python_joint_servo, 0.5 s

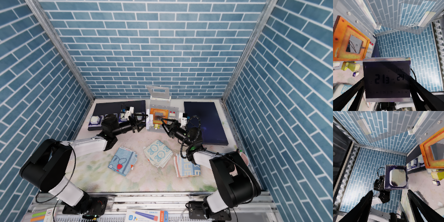R joints 20 94 34 68 -37 83, 360 -68 232, 54 84 11, 22 -1 -98, 72. L joints -21 99 47 48 41 -75, 390 35 211, 47 -88 -6, -16 -15 98, 87. Camera -30 -91 800, 64 1 -77, 3 -100 1
right.servo_j([0.347, 1.637, 0.594, 1.180, -0.647, 1.454])
right.gripper.move(0.072)
left.servo_j([-0.370, 1.734, 0.822, 0.836, 0.712, -1.310])
left.gripper.move(0.087)

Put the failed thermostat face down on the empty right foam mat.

right.servo_j([0.406, 1.682, 0.658, 1.162, -0.563, 1.447])
left.servo_j([-0.358, 1.750, 0.775, 1.090, 0.793, -1.445])
left.gripper.move(0.046)
